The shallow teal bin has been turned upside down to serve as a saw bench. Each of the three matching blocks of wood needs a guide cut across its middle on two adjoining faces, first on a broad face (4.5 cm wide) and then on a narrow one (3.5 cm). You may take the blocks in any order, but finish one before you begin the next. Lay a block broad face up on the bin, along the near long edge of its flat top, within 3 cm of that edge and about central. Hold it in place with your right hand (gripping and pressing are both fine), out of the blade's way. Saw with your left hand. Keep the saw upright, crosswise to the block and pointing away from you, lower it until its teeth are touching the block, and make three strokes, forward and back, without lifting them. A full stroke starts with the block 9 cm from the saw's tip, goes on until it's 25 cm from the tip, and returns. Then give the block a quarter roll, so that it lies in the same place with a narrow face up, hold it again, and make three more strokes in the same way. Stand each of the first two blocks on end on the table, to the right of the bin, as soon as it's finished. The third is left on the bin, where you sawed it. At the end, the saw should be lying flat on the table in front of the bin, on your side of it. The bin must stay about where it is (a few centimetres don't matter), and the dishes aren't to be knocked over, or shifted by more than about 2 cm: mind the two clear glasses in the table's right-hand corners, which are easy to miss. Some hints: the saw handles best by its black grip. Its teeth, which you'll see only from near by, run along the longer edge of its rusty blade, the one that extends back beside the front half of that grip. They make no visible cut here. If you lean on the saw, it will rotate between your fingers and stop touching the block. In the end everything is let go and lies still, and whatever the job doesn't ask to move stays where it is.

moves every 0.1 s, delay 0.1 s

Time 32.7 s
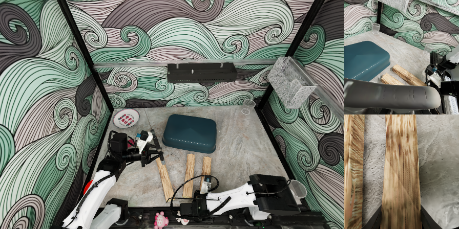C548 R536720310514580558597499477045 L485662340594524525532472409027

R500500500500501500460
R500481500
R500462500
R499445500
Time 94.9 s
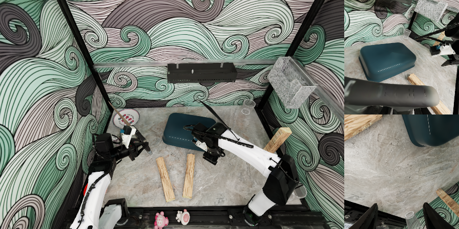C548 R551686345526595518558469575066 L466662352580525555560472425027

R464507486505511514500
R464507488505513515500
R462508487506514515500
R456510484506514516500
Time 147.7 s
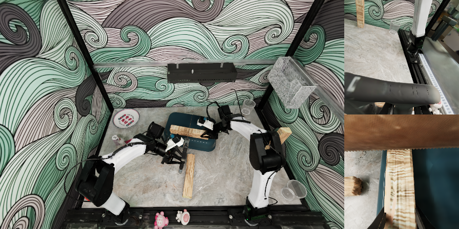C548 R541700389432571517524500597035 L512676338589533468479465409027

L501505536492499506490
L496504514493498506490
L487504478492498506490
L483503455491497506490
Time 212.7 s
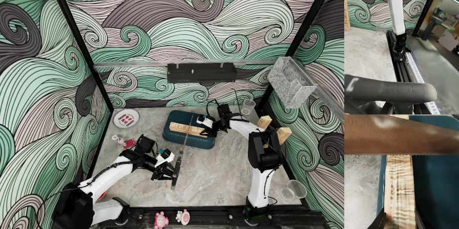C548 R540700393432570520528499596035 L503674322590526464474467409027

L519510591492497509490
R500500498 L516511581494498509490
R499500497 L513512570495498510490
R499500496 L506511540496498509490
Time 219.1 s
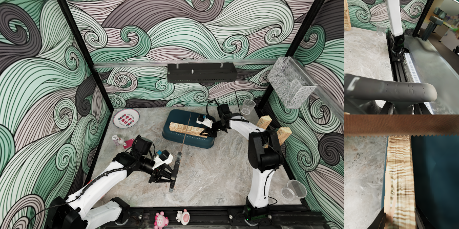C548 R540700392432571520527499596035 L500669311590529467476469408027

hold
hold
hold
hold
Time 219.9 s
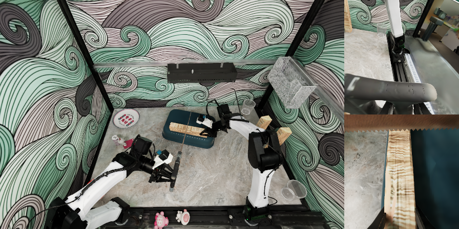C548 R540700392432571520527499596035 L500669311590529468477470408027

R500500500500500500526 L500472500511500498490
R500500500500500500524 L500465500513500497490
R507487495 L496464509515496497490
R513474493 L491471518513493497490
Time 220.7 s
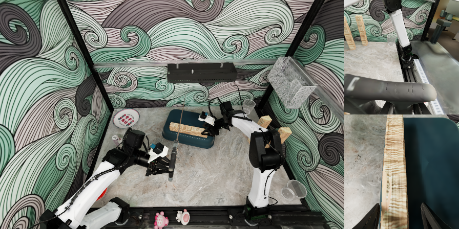C548 R543694394432570521530500596060 L498655316594528479482486403027

R512471517499514498500 L499499503
R510484525497519497500 L499499503
R510490537497525496500 L499499503502499501490
R510496546498528495500 L499498503
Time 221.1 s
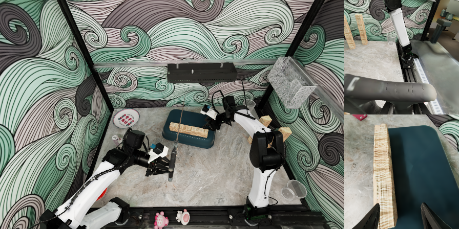C548 R545687400434570528541502591060 L498656316593529479482486403027

R511504549498530495500 L499498503
R509507549498531495500 L500498503
R507504549499531496500
R507501550501531496500
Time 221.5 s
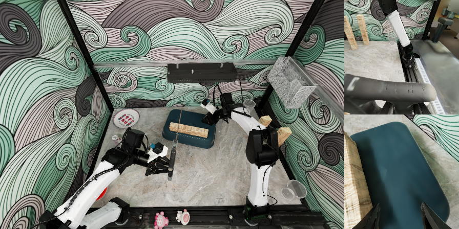C548 R547691413445573540563505577060 L497655316594529480483488402027

R509500549503531497500
R510500547503532497500
R511500546504532497500
R510499545505532497500
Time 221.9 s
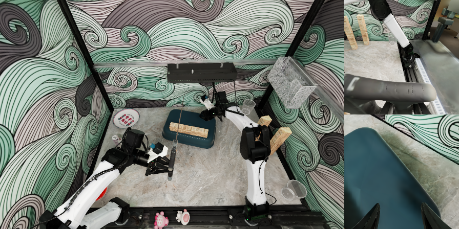C548 R548696427461575553583505555060 L497655317594529480483488402027

R509494533505524497500
R510493529506523497500
R510492527506522497500
R510491529507521497500
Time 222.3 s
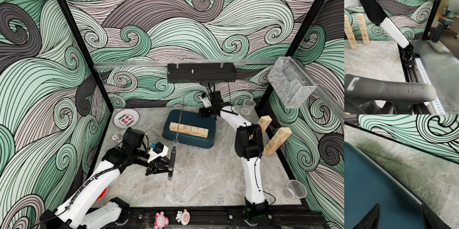C548 R549699433472576559592504539060 L498655317593530480483488402027

R507491523506516497500
R507491519506515497500
R507489517506513497500
R507488517507513497500
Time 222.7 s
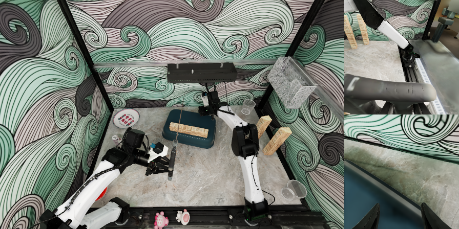C548 R550701438480576562596504526060 L498655317593530480483488402027

R506489517507512497500
R506490516506512497500
R505489517507512498500
R505487515506511497500
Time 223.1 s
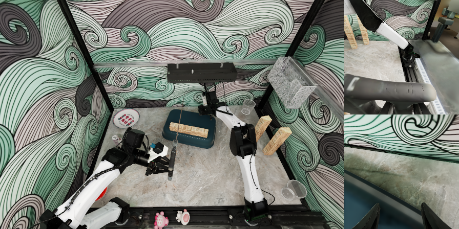C548 R551703441486575565598503518060 L498655317593530480483488402027

R505486511506509497500
R505485509506506497500
R505486506505505497500
R504486506505504496500
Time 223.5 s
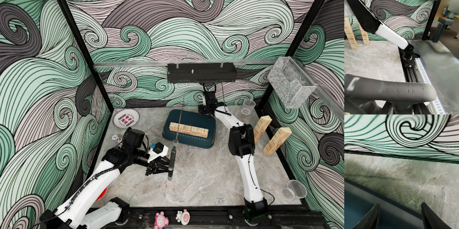C548 R551703443488574566599504513060 L498655317593530480483488402027

R504486506505504496500
R503486505505503497500
R502487505504502498500
R501489504503501499500
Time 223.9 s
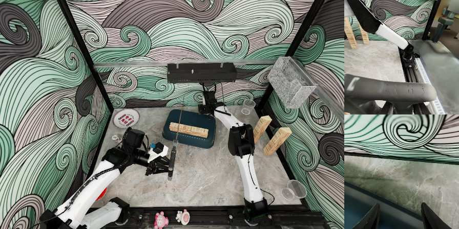C548 R552702444492573568599501511060 L498655317593530480483487402027

R501490503
R501495501
hold
hold
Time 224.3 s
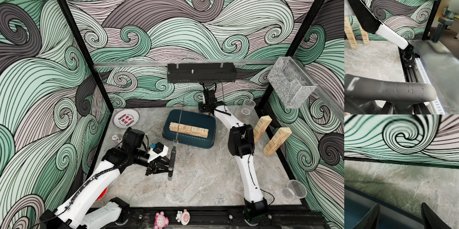C548 R552700445493572570600500510060 L498655317593530480483487402027

hold
R501509501497500500500
R501519502495500500500
R501528503492500499500
R503542500488501499500
R503546492488501499500
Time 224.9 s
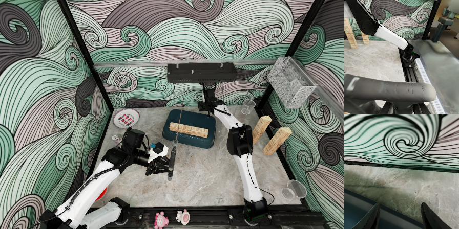C548 R551699448493571570600500510060 L498655317593530480483487402027

R503543484489501499500
R502534480492500500500
R499520483496500500500
R498516479495499500500
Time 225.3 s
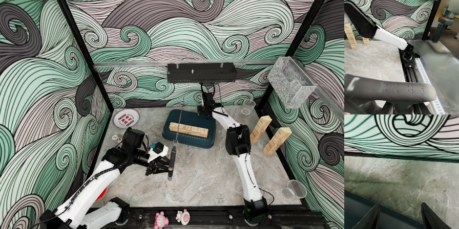C548 R552709446494574567600500508060 L498655317593530480483487402027

R498517476493499499500
R497518473492499498500
R496519470491498498500
R495517469491498498500
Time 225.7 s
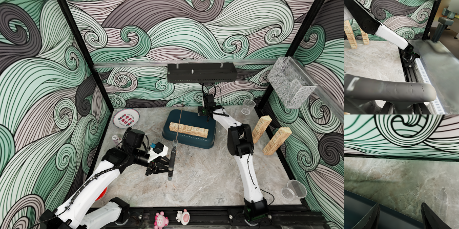C548 R552708445494572570600501507060 L498655317593530480483487402027

R494516468490497498500
R494507469489497498500
R493498471489497498500
R493486472490497498500
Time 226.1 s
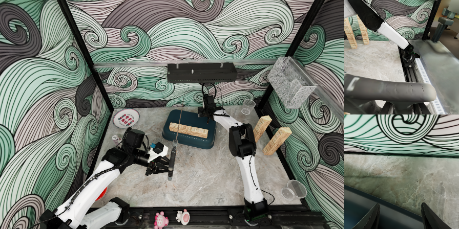C548 R552707441495572569600501506060 L498655317593530480483487402027

R494474474491497498500
R495476479493497499500
R497480486495498500500
R500486489497499500500
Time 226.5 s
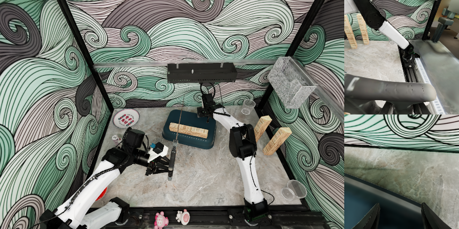C548 R550703436495576564600500508060 L498655317593530480483487402027

R500489491
R500489493
R499488494
R499488495
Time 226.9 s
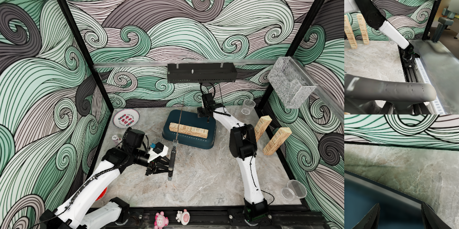C548 R550703435496578563600499508060 L498655317593530480483487402027

R498490497
R498494499
hold
R499504500
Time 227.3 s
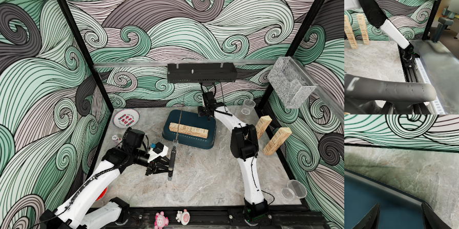C548 R550699434495577563600500508060 L498655317593530480483487402027

R499503500
R499503500
R499503501
R500503501
R500503501
R500503501
R500503501
R500503501
R502507515
R503511529
R504515527
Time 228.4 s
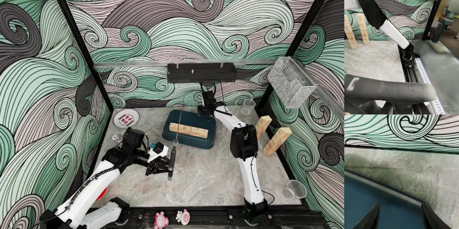C548 R549697437494576565600501509060 L498655317593530480483487402027

R507535517495501498500
R513548509492501497500
R513548508493501498500
R511546504495501498500
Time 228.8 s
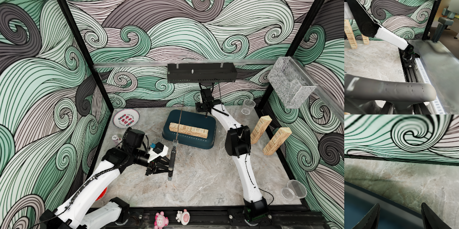C548 R548702445493575566600501509060 L498655317593530480483487402027

R508540496496501499500
R504536492
R501529489
R501531483497501499500
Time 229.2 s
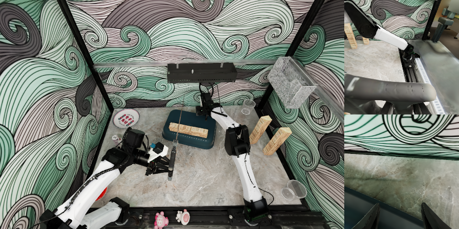C548 R549708445493575566600501509060 L498655317593530480483487402027

R501532479494501498500
R499533475492501497500
R498534470490500496500
R497534467489500496500
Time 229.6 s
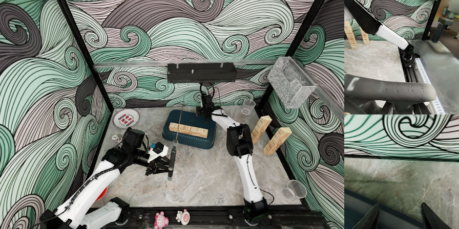C548 R549708444493570571600503507060 L498655317593530480483487402027

R495535464487499496500
R494536463487499496500
R494531464486498496500
R494525464486498496500
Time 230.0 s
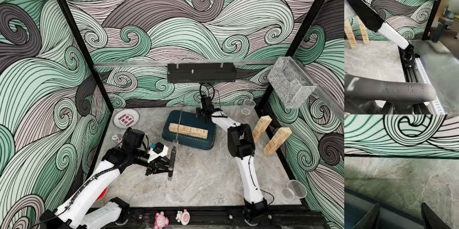C548 R549707441495569573600502505060 L498655317593530480483487402027

R495514466486497496500
R497503467486498496500
R498490469487498497500
R500477473489498497500
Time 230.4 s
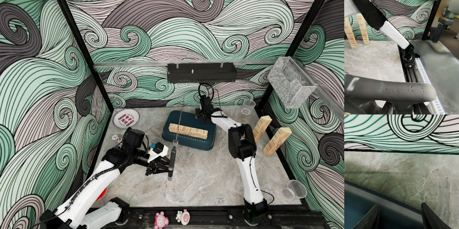C548 R547705437495572569600501506060 L498655317593530480483487402027

R501480480492498498500
R502484487496499499500
R503489491
R502493494
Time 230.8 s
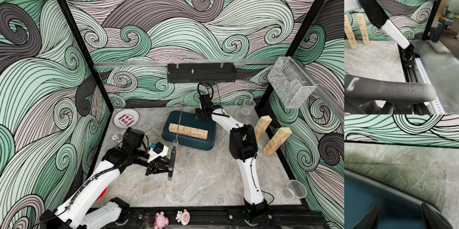C548 R547702432495577564600500508060 L498655317593530480483487402027

R502493495
R502493496
R501492497
R501495498
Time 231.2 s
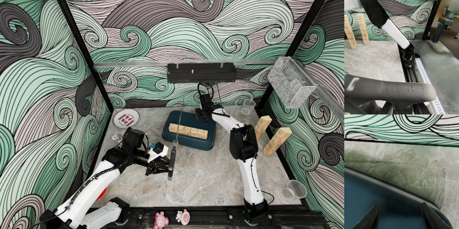C548 R547701431495577563600500508060 L498655317593530480483487402027

R501500498
R501506498
R501507498
R501506499
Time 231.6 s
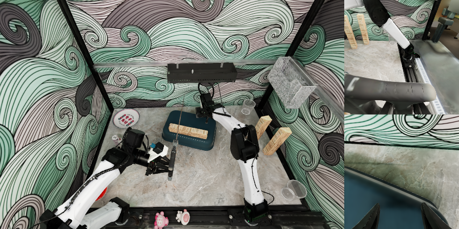C548 R547699431495577564600500508060 L498655317593530480483487402027

R501503500
R500503500
R500503500
R500502501
hold
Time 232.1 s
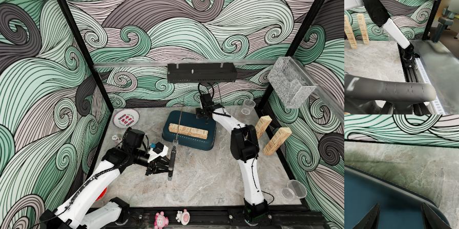C548 R547700431495577563600500508060 L498655317593530480483487402027

hold
R504492490500498500500
R507482478500497499500
R510472469500495499500
R507467481503496500500
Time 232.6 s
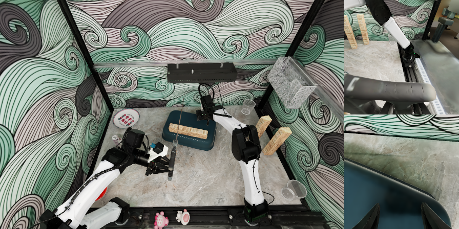C548 R548700424495580560599499511060 L498655317593530480483487402027

R508464481504495500500
R509472475503495499500
R512478466500494498500
R509480477501496499500
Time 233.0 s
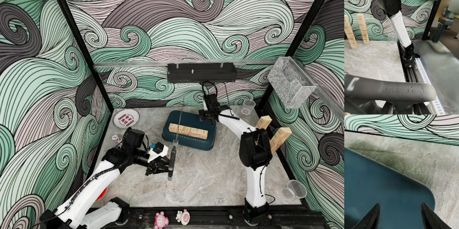C548 R550691417492578562599498515060 L498655317593530480483487402027

R509476479502496499500 L500506498503502504490
R512478475502495499500 L501513496506504507490
R515480466501495498500 L501519495509506511490
R513483475501496499500 L500518495507505510490
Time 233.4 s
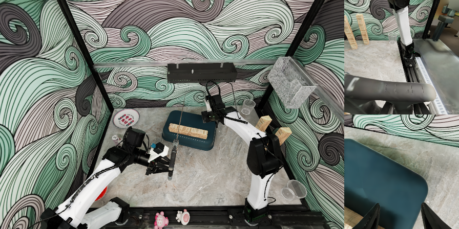C548 R552683409489577563598497520060 L498656317593532479482490402027

R512479476502496499500 L498521494507505512490
R512482474501495499500 L496524494508505513490
R515484465500495498500 L496527494509506515490
R512487474500496499500 L496522494507505512490
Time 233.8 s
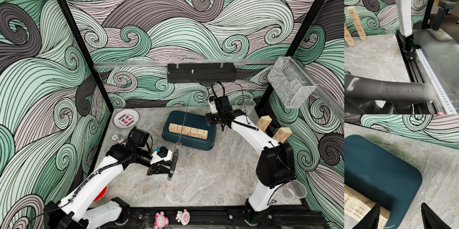C548 R555676400487576564597495525060 L498660316588541477477497403027

R511485474501496499500 L494523495507505513490
R511486472501496499500 L492523496507505514490
R514488464500495498500 L491525496509507515490
R512489473500496498500 L492521496506505513490
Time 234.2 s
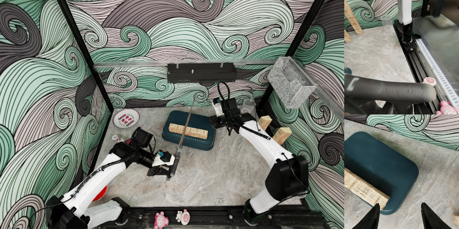C548 R558670390485574566595494529060 L498665316583550477471503404027

R512487473501496499500 L490522495506506514490
R511491471500495498500 L489522495506506515490
R513492463499495498500 L489524496507507516490
R510493472499496499500 L490520495505506514490
